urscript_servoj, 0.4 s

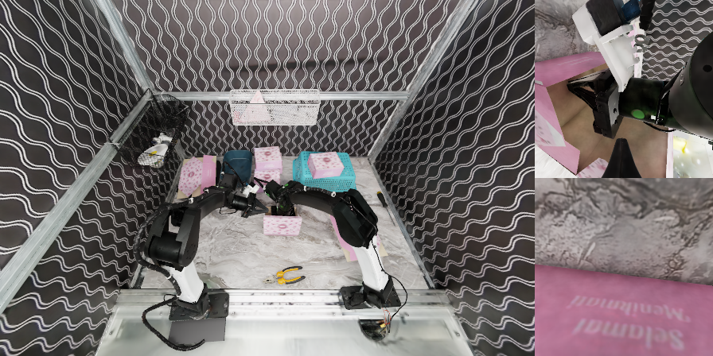R joints 43 127 95 -56 -3 42, 312 -9 15, 0 7 -100, 1 -100 -7, 0. L joints -15 105 64 -29 66 -23, 311 62 131, -10 -92 -38, -1 -38 92, 0. Camera -60 72 799, 63 -3 -78, -5 -100 0
servoj([0.7432, 2.2128, 1.6659, -0.9736, -0.0438, 0.7258]) # right
rq_move(255) # right
servoj([-0.2676, 1.8344, 1.1207, -0.4997, 1.1570, -0.4101]) # left
rq_move(255) # left

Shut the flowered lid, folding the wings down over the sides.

servoj([0.7425, 2.2202, 1.6542, -0.9742, -0.0423, 0.7236]) # right
servoj([-0.2601, 1.8560, 1.1420, -0.4865, 1.1618, -0.4154]) # left
